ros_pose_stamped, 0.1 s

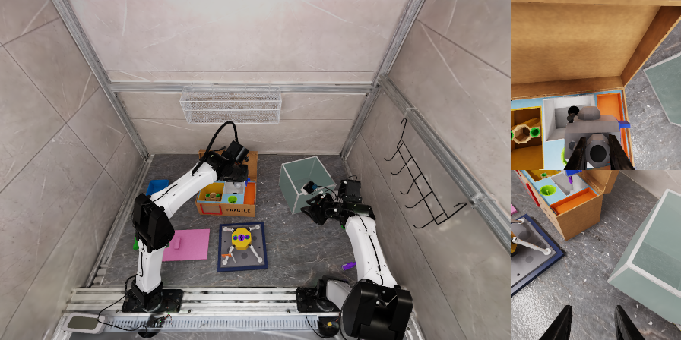R 282 -253 201, 51 54 -66, 75 -66 5, 39. L 426 9 208, 50 -18 -84, -12 -98 14, 20. Camera -131 -48 905, 65 -1 -76, 0 -100 1
right_pose: {position: {x: 0.2825, y: -0.2534, z: 0.2012}, orientation: {x: -0.826, y: -0.387, z: -0.382, w: 0.149}}
right_gripper: {position: 0.0391}
left_pose: {position: {x: 0.4264, y: 0.0094, z: 0.2078}, orientation: {x: 0.959, y: -0.042, z: 0.267, w: 0.084}}
left_gripper: {position: 0.0196}

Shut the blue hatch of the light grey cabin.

right_pose: {position: {x: 0.2691, y: -0.2434, z: 0.2008}, orientation: {x: -0.817, y: -0.398, z: -0.375, w: 0.181}}
right_gripper: {position: 0.0400}
left_pose: {position: {x: 0.4397, y: 0.0354, z: 0.1797}, orientation: {x: 0.961, y: -0.020, z: 0.276, w: 0.019}}
left_gripper: {position: 0.0000}
